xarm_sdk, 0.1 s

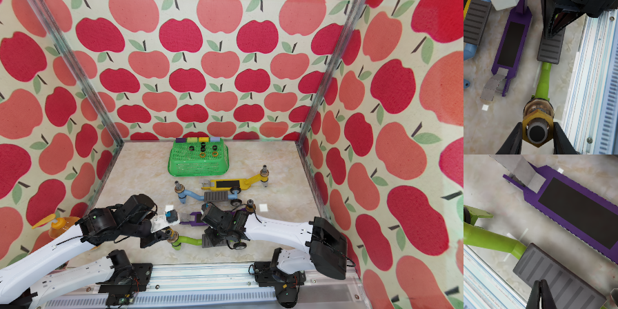R 123 -31 84, 19 41 -89, 60 -77 -23, 0. L 101 124 166, 14 -52 -84, -96 -28 2, 30. Camera -142 -90 879, 66 -3 -75, -2 -100 2
right.set_servo_cartesian([123.0, -31.4, 84.5, -165.6, -23.1, 32.4])
right.set_gripper_position(0)
left.set_servo_cartesian([100.6, 124.4, 165.7, 179.0, -32.8, -73.0])
left.set_gripper_position(284)

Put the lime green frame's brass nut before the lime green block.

right.set_servo_cartesian([123.2, -31.7, 86.8, -165.6, -23.1, 32.2])
left.set_servo_cartesian([100.5, 124.5, 165.7, 178.9, -32.7, -73.0])
left.set_gripper_position(171)
